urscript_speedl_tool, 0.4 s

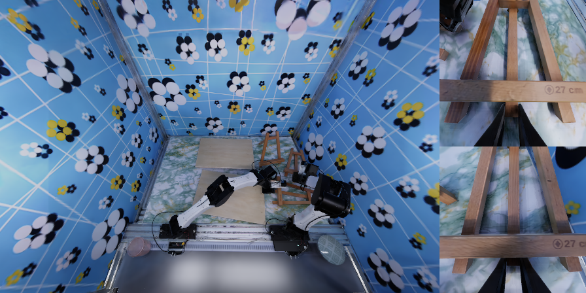R 518 887 440, 18 82 54, 95 0 -32, 19. L 330 888 348, 63 77 -12, -18 -1 -98, 18. Camera 905, -2 77 64, 100 3 0

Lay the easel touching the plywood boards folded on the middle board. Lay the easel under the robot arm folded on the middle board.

speedl(in_tool([0.082, 0.005, -0.069, -0.02, 0.14, 0.01]), a=5) # right
rq_move(255) # right
speedl(in_tool([0.053, -0.004, -0.037, 0.01, 0.10, 0.03]), a=5) # left
rq_move(255) # left
